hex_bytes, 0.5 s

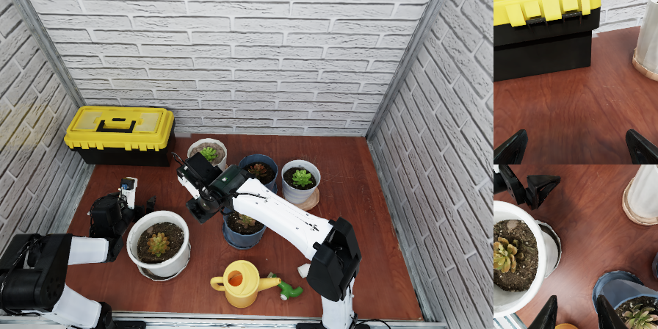R -117 702 394, -36 89 28, 69 5 72, 40. L -350 818 501, 9 41 91, 98 11 -15, 95. Camera 896, 1 79 62, 100 -1 0

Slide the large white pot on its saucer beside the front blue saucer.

8C071C84383781474386E800800800800800800014
